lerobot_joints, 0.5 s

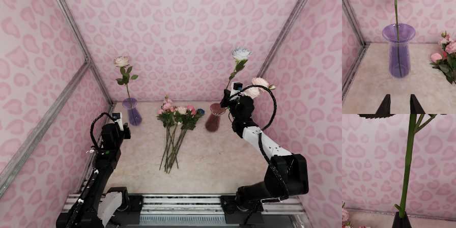R joints 6 85 61 25 -1 1, 487 -253 353, 99 12 2, 12 -99 -2, 1. L joints 2 54 37 -4 0 0, 345 316 239, 93 4 -38, 4 -100 0, 25. Camera -117 43 885, 64 1 -77, 0 -100 -2
{"right_j1.pos": 5.9, "right_j2.pos": 84.8, "right_j3.pos": 60.9, "right_j4.pos": 25.4, "right_j5.pos": -1.0, "right_j6.pos": 1.2, "right_grip.pos": 1, "left_j1.pos": 2.0, "left_j2.pos": 54.1, "left_j3.pos": 36.6, "left_j4.pos": -3.8, "left_j5.pos": -0.3, "left_j6.pos": 0.0, "left_grip.pos": 27}

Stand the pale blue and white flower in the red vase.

{"right_j1.pos": 5.6, "right_j2.pos": 91.6, "right_j3.pos": 49.4, "right_j4.pos": 44.4, "right_j5.pos": -1.0, "right_j6.pos": 3.7, "right_grip.pos": 0, "left_j1.pos": 2.0, "left_j2.pos": 54.1, "left_j3.pos": 36.6, "left_j4.pos": -3.8, "left_j5.pos": -0.3, "left_j6.pos": 0.0, "left_grip.pos": 28}
